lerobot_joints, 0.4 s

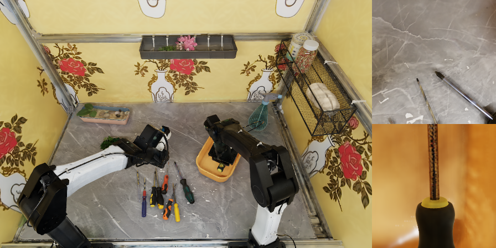R joints 21 105 78 -63 9 50, 324 -216 81, 6 -16 -98, -49 -86 12, 25. L joints -40 97 69 -30 -1 -14, 328 33 121, 42 -33 -84, -47 -87 11, 31. Camera -130 -63 889, 63 0 -77, -1 -100 -1
{"right_j1.pos": 20.6, "right_j2.pos": 104.8, "right_j3.pos": 78.3, "right_j4.pos": -63.3, "right_j5.pos": 9.4, "right_j6.pos": 50.3, "right_grip.pos": 27, "left_j1.pos": -40.1, "left_j2.pos": 97.0, "left_j3.pos": 69.1, "left_j4.pos": -30.0, "left_j5.pos": -0.9, "left_j6.pos": -13.7, "left_grip.pos": 34}

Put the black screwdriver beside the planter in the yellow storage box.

{"right_j1.pos": 20.2, "right_j2.pos": 109.4, "right_j3.pos": 70.4, "right_j4.pos": -49.9, "right_j5.pos": 10.7, "right_j6.pos": 50.5, "right_grip.pos": 0, "left_j1.pos": -32.3, "left_j2.pos": 81.8, "left_j3.pos": 56.8, "left_j4.pos": -31.1, "left_j5.pos": 4.1, "left_j6.pos": -5.9, "left_grip.pos": 35}
